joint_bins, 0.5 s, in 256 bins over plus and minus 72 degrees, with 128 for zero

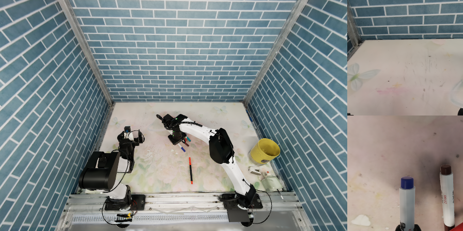R joints 46 137 119 -70 5 12, 339 29 43, 9 -2 -100, 56 -83 7, 10. L joints -2 89 13 65 -9 2, 369 318 116, 97 12 -19, 12 -99 -5, 90. Camera -129 68 877, 64 -2 -77, -1 -100 1

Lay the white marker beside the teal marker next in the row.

133 122 118 125 126 81 0 128 128 128 128 128 128 255
